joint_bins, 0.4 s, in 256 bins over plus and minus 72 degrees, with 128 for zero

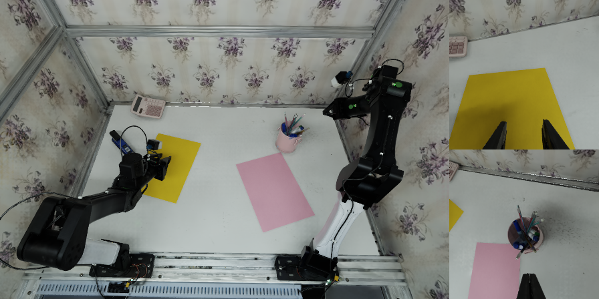R joints -22 123 138 -84 -34 -30, 458 -378 269, 50 42 -75, 35 -90 -27, 0. L joints -11 81 24 33 11 4, 364 203 104, 84 -34 -42, -37 -93 1, 32. Camera -118 -30 868, 57 0 -82, 1 -100 1

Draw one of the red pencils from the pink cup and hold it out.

135 92 61 178 142 139 86 128 128 128 128 128 128 91
